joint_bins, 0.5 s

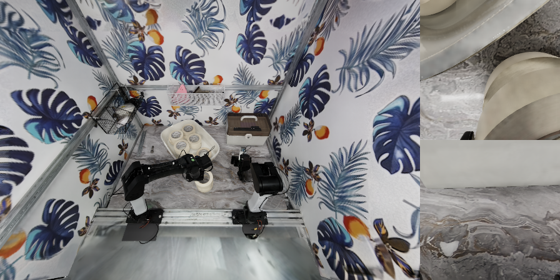R joints 5 97 23 46 8 4, 391 -294 45, 88 -6 -47, -7 -100 0, 93. L joints -59 104 80 -61 -9 -55, 205 13 89, 18 0 -98, -6 -100 -1, 23. Camera -152 -79 891, 64 1 -77, 1 -100 0

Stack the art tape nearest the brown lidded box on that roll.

128 128 128 128 128 128 255 128 129 117 141 128 127 0
